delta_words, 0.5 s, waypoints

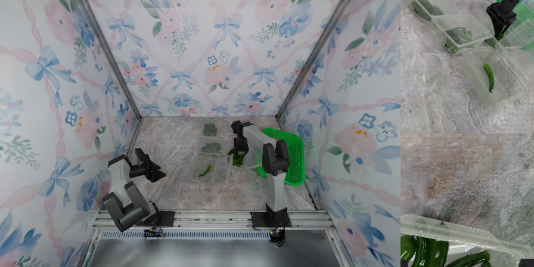R 266 854 488, 16 99 6, 98 -16 -7, 34. L -219 758 331, 80 41 44, 59 -39 -71, 74. Camera 886, 0 78 62, 100 1 0

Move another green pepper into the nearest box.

R down 1 near 1 tipnear 1 close 7 L right 0 tipaway 0 open 1
